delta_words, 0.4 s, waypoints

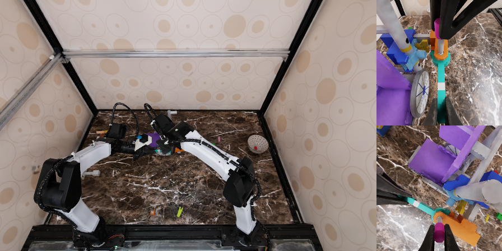R -90 683 451, -22 87 44, 82 -9 57, 14. L -168 743 449, 88 46 13, 11 6 -99, 10. Camera 888, 1 77 64, 100 -1 0

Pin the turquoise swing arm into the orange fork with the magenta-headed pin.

R right 1 down 9 away 1 tipaway 0 close 7 L right 2 up 1 near 2 tipaway 0 close 6
